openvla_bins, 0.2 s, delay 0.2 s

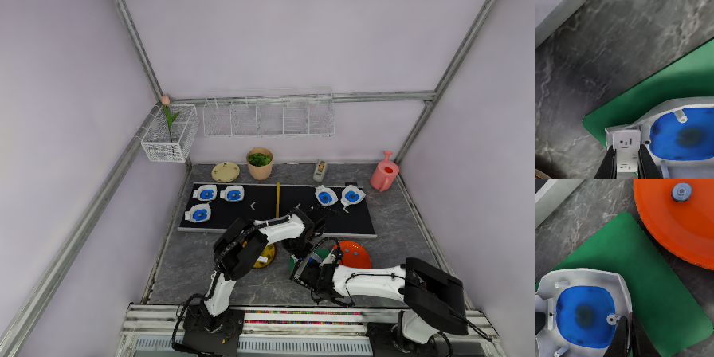R 192 348 835, 16 13 98, 76 61 -20, 5. L 112 300 876, 2 66 75, 77 46 -43, 17. Camera 894, -3 -65 -76

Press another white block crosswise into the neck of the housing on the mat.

127 127 128 128 128 128 0 129 127 127 129 129 127 0
